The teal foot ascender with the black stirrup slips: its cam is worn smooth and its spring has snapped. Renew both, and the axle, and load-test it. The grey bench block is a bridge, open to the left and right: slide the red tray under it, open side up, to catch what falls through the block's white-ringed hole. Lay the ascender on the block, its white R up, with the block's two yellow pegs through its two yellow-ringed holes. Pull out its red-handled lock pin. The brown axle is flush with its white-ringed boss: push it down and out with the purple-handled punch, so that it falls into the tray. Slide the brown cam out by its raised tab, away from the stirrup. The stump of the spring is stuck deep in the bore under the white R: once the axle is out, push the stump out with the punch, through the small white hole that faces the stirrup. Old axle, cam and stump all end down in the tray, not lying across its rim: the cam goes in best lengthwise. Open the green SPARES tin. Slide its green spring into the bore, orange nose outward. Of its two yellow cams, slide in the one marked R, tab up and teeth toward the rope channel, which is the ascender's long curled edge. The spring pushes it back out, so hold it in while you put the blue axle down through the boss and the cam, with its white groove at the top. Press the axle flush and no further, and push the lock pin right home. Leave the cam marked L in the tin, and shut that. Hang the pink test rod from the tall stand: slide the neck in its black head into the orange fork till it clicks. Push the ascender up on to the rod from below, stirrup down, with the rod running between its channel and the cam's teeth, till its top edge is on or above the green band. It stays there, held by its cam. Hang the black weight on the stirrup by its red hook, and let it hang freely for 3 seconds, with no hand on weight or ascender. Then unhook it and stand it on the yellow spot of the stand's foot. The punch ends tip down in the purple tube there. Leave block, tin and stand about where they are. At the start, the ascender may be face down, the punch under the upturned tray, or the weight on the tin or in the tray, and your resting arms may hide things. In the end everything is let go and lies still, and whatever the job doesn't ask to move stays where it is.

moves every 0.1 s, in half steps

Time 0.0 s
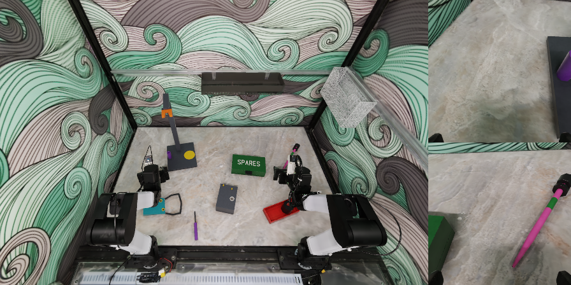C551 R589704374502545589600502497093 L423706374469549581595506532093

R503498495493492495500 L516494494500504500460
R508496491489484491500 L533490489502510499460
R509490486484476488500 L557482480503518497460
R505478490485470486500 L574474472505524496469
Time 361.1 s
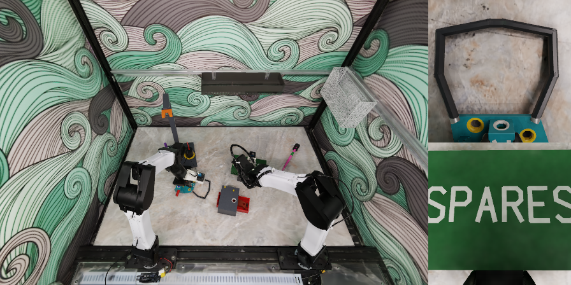C551 R544713369513582555597500476034 L472717357535593493473503404018

R496534501 L505502503
R496532501 L505502503
R496532501 L505502503
R497526503 L505502503
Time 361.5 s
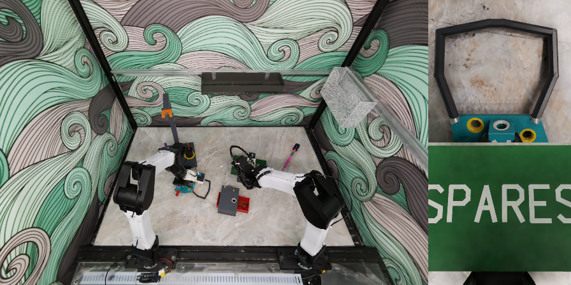C551 R544714368514582555597500476034 L472717357535593493473503404018

R495520504 L505502503
R495520504 L505502503
R495520504 L505502503
R497520503 L505502503
R495520504 L505502503
R495520504 L505502503
R495520504 L505502503
R494520502 L505502503
R494520502 L505502503
R495520504 L505502503
R497520503498496501519 L505502503500502500514
R495520504498496501519 L505502503500502500508
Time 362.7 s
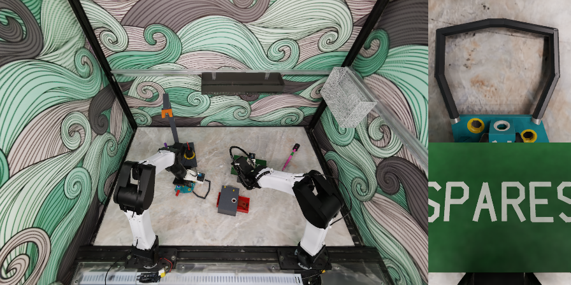C551 R544717368514583554597499476047 L472718357535593493473503404024

R494514502500496500511 L506500500
R491496511 L504492502
R491488511505496503500 L504492502
R495490507 L504492502
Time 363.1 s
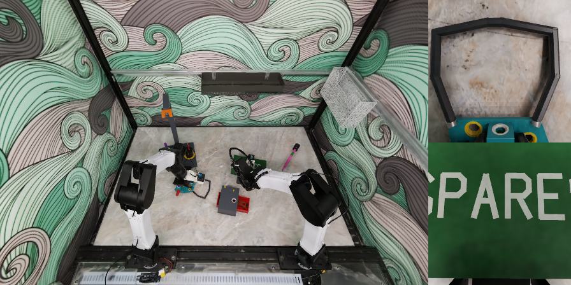C551 R544718368513583554597499477052 L472718357535593492472502404026

R495490504 L503492500
R498492501 L503492500
R500492500 L501494502
R500492500 L500494503
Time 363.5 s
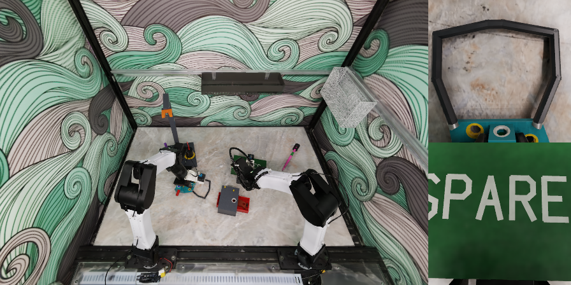C551 R543718368513583555598499479052 L472718357535593493472503404026

R500494500 L500494503
R501494502 L500494503
R500494500 L500494503
R500494500 L500494503
R500494500 L500494503
R500496500 L501496502
hold
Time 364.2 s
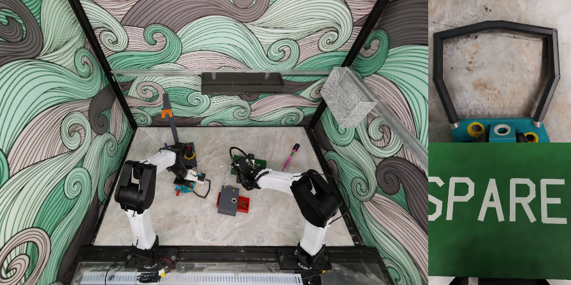C551 R543717368512582555598500479052 L473718358535593493472503404026

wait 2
R501486492 L493486501
R498470483 L487474503
R495446470 L480456504
R493430461 L476442503
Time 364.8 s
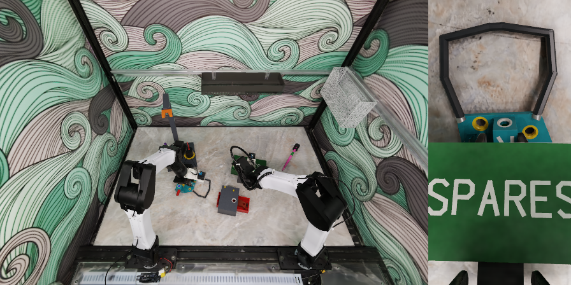C551 R543712366512582555598500479052 L472715359535593493471503404026

R512430468497506500495 L472426498499494496500
R536432484494514500495 L472416495501490492500
R563456508490518501495 L483428486497486484508
R579478524487520501495 L497444479494484478508
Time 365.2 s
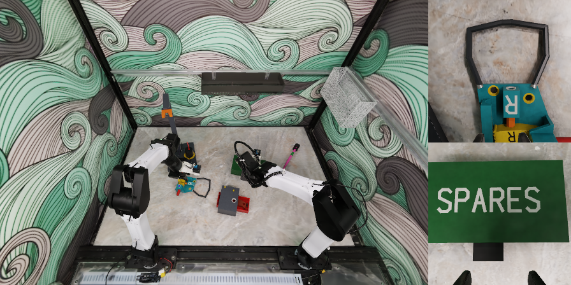C551 R549702365513583554596502474046 L468704361538592498476508403031

R584496530486520502495 L509456476492482473505
R554500522487510501495 L510470478493484477500
R546496526489508502495 L510472478492482475500
R550496530488508505495 L511474477492480473500
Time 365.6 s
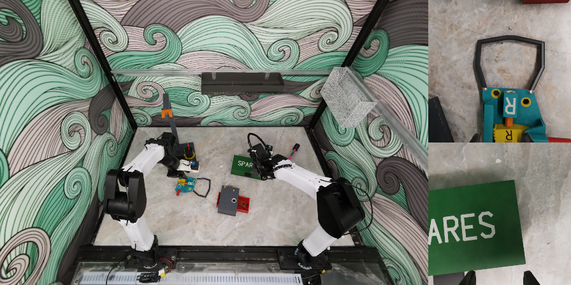C551 R561701369517586548593502464039 L469698360547588501482510402033

R564500537487510503495 L513468481494476468500
R552508529489508502500 L511474485493480474500
R548514527486506502500 L514470488496480474500
R549516529483506502500 L515470490496480471500
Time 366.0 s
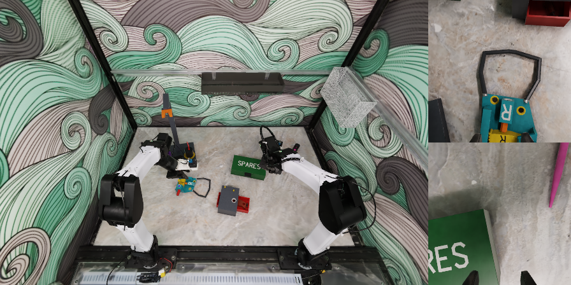C551 R571700374518588544590503457035 L471694358555583504492510401033

R563514538483510505500 L514468488496476469500
R552512529486508502500 L511472491498480473500
R551514525484508503500 L512470492498480473500
R551514525484506503500 L513470494498480470500
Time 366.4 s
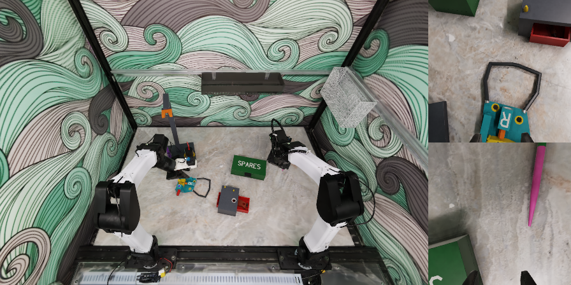C551 R581700379519590539587503450035 L472690357563577510502511401033

R563514535483510505500 L513466491498478467500
R552516526484508503500 L512472495498482473500
R551516525484508503500 L513468497498480470500
R554516525483508505500 L513464497498478467500
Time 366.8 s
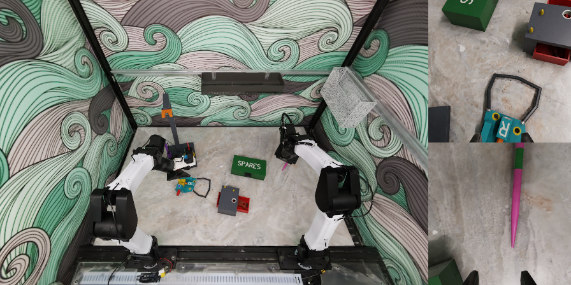C551 R592699384520592533583502444035 L473686357569570516512511401033

R559516531483510505500 L513464494498478464500
R560530530484510506500 L514452495500474460500
R550546520483506505500 L517444498501470456500
R526552512484500503500 L521440497503468452500
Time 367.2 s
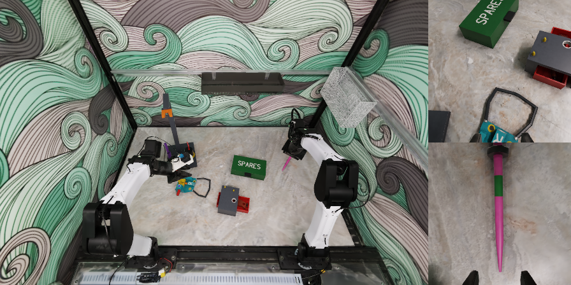C551 R602701389521594528578501438035 L475681355576559526526508404033

R511550509489498502500 L523434499503468449500
R498536507491496502500 L522430504503468449500
R495524507 L521428508503468449500
R497522508 L519426510505468448500
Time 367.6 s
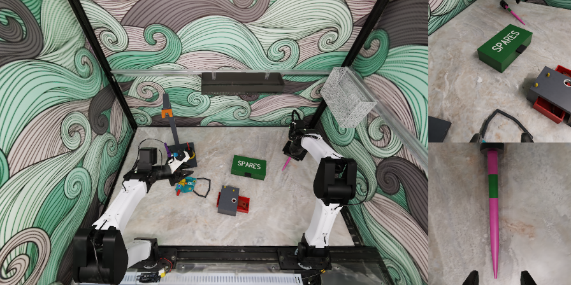C551 R603704389520595526578500438035 L477673354581542541544502410033

R497522508 L521426506506470449500
R497522508 L519424507506468449500
R497520508 L515420511508466451500
R497518505 L509422513509462452500
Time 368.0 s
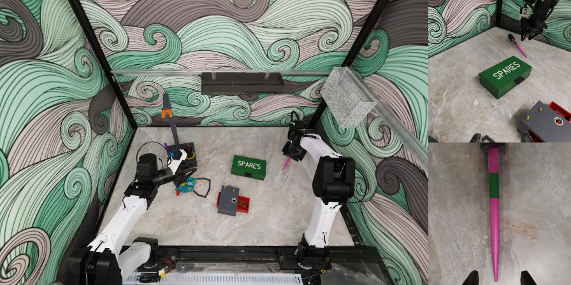C551 R603706389520595524579499438035 L481665352582525552555490417033

R498508504 L505426514509462455500
L499438517510468462500
R500496503 L495442518509470468500
L490450516510472472500
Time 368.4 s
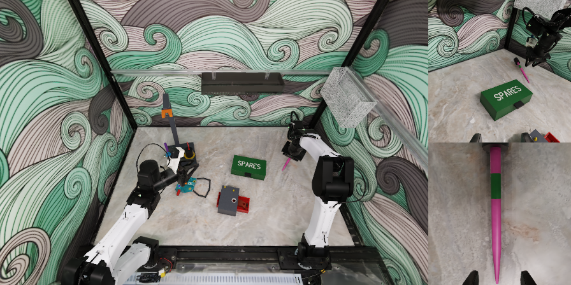C551 R603706390519595524579499439035 L483658352578512562563481425033

L494454511510476475500
L492458509511478477500
L491464508511480479500
L491464508510480481500
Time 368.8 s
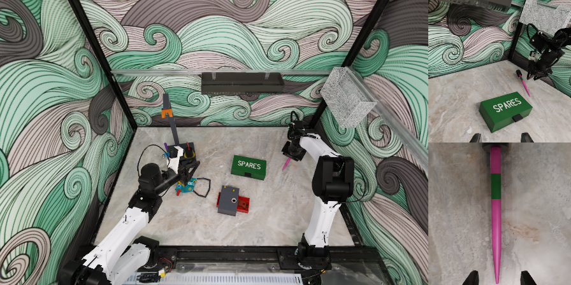C551 R603706390519595524579499439035 L484655352574506567566476429033

L491462505511480479500
L491464505511482482500
L488472505511486485500
L487478506509488489500
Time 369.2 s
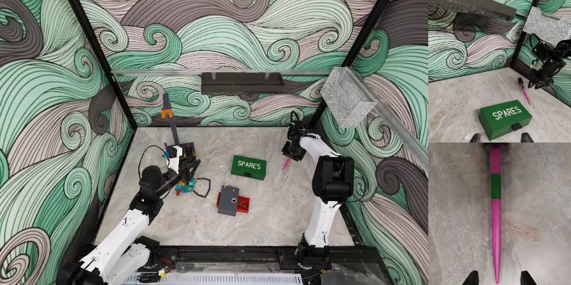C551 R603706390519595524579499439035 L484653353571502571568473432033

L487482506511490491500
L490482504512492492500
L491482502510494494500
L493480501510496494500
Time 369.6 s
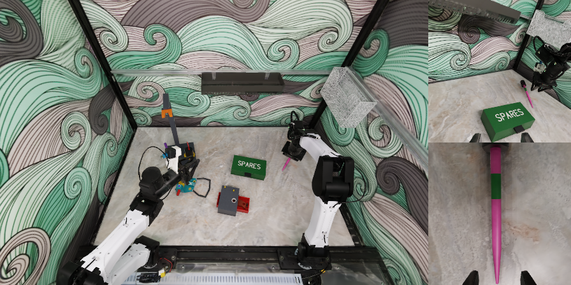C551 R603706390519595524579499439035 L483653353569501573570472434033

L496478501509498495500
L497484500507498496500
L498494501
hold
